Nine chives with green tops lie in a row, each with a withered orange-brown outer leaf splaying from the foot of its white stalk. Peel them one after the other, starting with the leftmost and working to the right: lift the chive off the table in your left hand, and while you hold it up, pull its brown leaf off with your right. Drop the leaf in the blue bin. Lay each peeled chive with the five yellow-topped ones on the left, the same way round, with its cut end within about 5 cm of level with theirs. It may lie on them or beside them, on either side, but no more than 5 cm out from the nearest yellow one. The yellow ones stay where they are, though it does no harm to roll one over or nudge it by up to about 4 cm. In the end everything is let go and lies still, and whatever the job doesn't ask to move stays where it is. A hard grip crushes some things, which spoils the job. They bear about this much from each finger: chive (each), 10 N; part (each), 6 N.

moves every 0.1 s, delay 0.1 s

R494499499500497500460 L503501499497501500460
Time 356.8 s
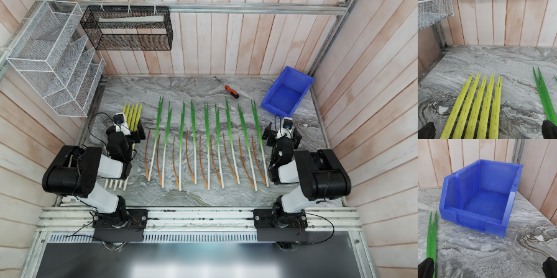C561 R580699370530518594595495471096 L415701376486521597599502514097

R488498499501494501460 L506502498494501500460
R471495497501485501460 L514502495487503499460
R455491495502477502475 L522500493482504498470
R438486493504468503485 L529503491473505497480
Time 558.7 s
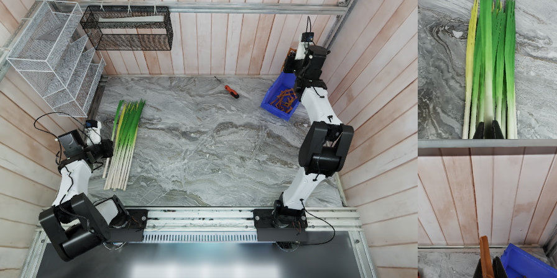C561 R590652428503527596600502496004 L401707349511569572598481503008

R545507518493512499500 L498527494508504504500
R537507515494510499500 L497521499508504504500
R527507510496507499500 L497513504507504503500
R519505506497506499500 L498509504505503503500
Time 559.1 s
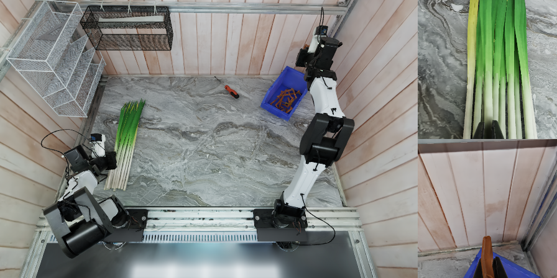C561 R603653434513533594599501486005 L401718346511567574598483501008

R511503503498504499500 L499502505505503502500
R506500502 L499500504504502502500
R505498502 L500500503
R504498502 L501502501
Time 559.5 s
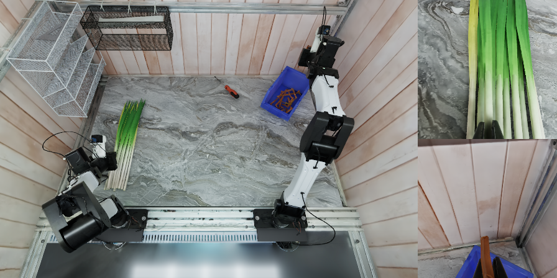C561 R605655434515535592599501484005 L400718347510564576599485499008

R504498502 L502502500
R504497503 L502503500
R504497502 L502503500
R503497502 L502502500
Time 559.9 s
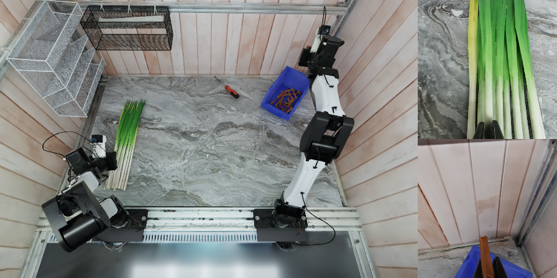C561 R605655434516535592598501483005 L400718347511564576599485498008

R502498501
R501497501
R501497501
R501497501
R501497501
R500498501
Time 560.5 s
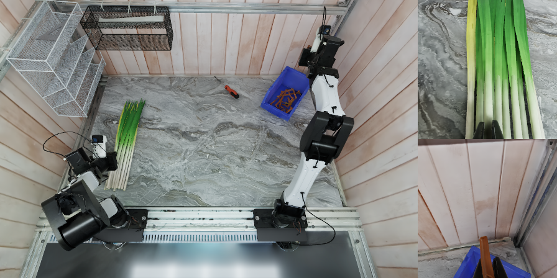C561 R606655434517535592598500482005 L400718347511563576599485498008

hold
hold
hold
hold
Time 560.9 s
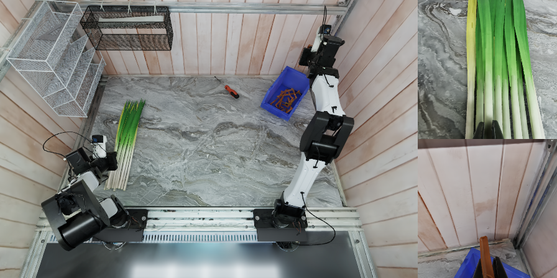C561 R606654435517534592598500482005 L400718347511563576599485498008

hold
R499509500497500501500 L500500499500500499513
R499518500494501501500 L500500499500500499513
R499542499486502503500 L500500500500500500508
R500563497479503504500
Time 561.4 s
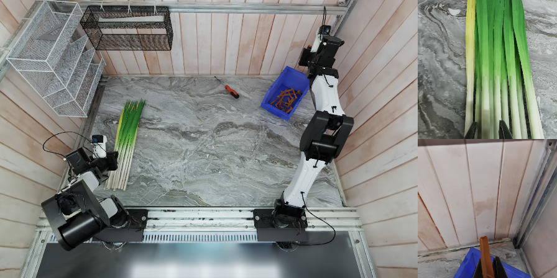C561 R606657435517536591598500481005 L401718347512563577599485497020

R499580495472504506500 L499494499
R498589492469504507500 L499488499
R493582485469504507500 L499470500
R488573479471504507500 L498454501
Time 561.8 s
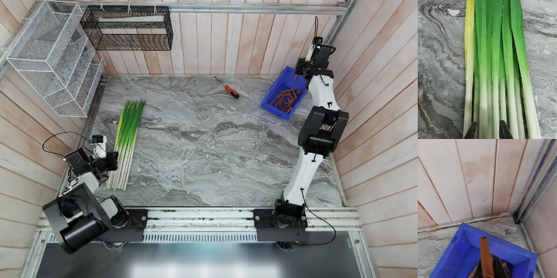C561 R608680435518559579598499478005 L401716346512563577599484498021

R481548471476503506500 L497445502
R477528467482502505500 L499449499497500498500
R479514469487502504500 L503470494494500496500
R483508470490502503500 L504483493494500496500
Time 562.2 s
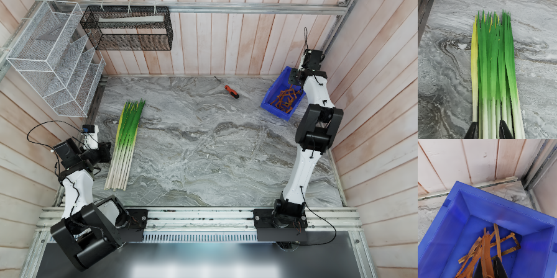C561 R603694430516573567597499477005 L399697349510560579599487497021

R488497476494502502527 L504494493495500497500
R493489482497502501527 L502495496497500498500
R494487486498501501515 L500493499
R494490486 L498491501
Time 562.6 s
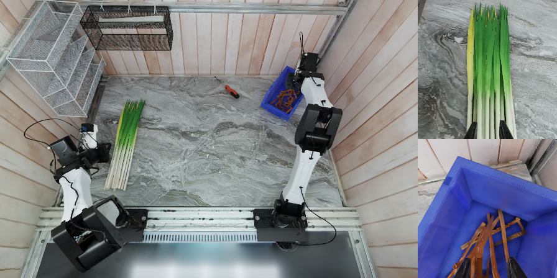C561 R602695428517575564597499476031 L401698347512564576599483498021

R493491486497501502500 L498490502
R493491487 L497489503
R493485486500499501500 L498491503
R493482488503496500500 L499495502
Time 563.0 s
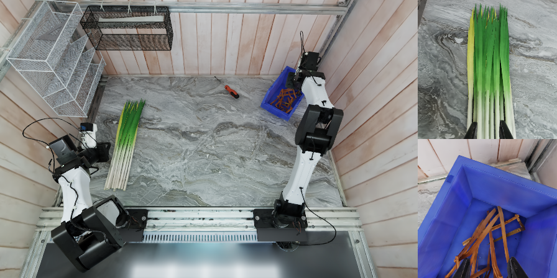C561 R601692425516576563597500475031 L400696347512564576599484498021

R492469485509491499500
R491454485516485499500
R491444487520482498500
R492436491523481498500
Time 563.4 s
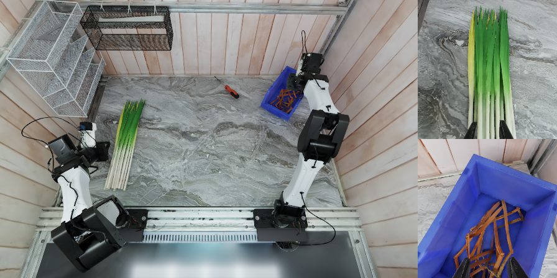C561 R597683417511571570599501484031 L400696347512564576599484498021

R495449498520484498500
R494467501515487498500
R495487505508490499500
R496499505504493499500
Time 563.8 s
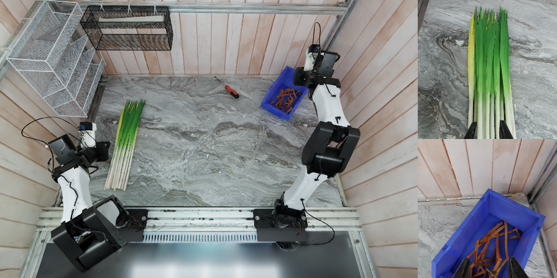C561 R596668415504558582600501495031 L400696347512564576599484498021

R499501505503495499500
R501502505503496499500
R501501505503497500500
R501500505502497500500
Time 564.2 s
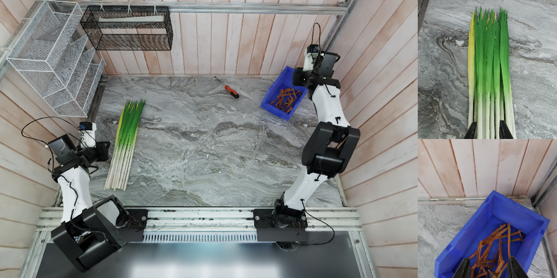C561 R595668415502557582600501497031 L400696347512564576599484498021

R502501504
R501502503
R500503503
R500504503
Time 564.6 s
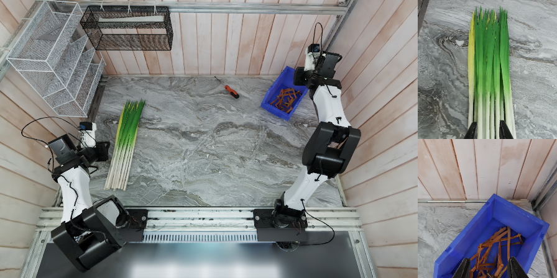C561 R596667416500555583600500499031 L400696347512564576599484498021

R500504502
R501505502
R501505502
R501504501
hold
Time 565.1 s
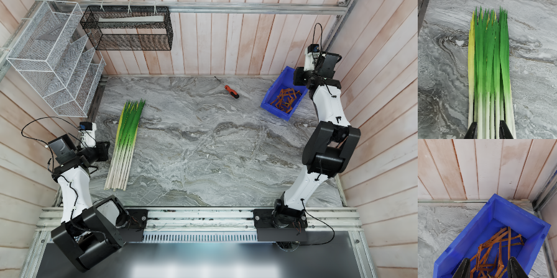C561 R596669416500556583600501500031 L400696347512564576599484498021

hold
R500498500
R500498500
R500498500
R500498500
R500498500
R500498500
hold
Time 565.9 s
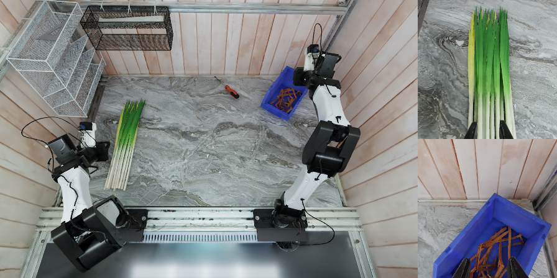C561 R596668417500556583600501500031 L400696347512564576599484498021

hold
hold
hold
hold
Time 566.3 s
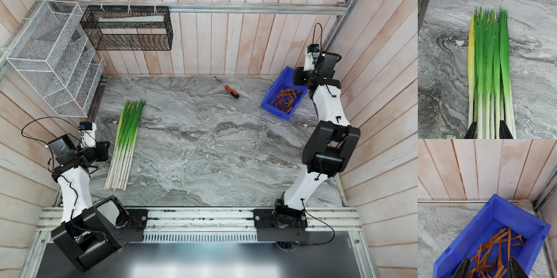C561 R596668417500556583600501500031 L400696347512564576599484498021

hold
hold
hold
hold
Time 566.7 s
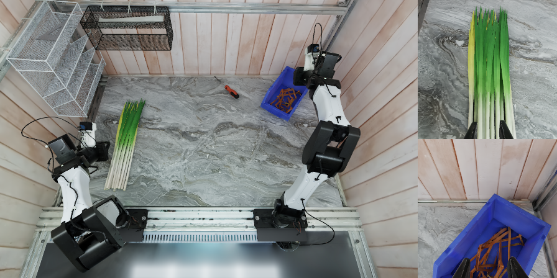C561 R596668417500556583600501500031 L400696347512564576599484498021

hold
hold
hold
hold
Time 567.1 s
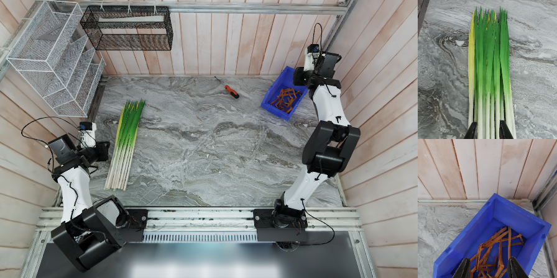C561 R596668416500556583600501500031 L400696347512564576599484498021

done
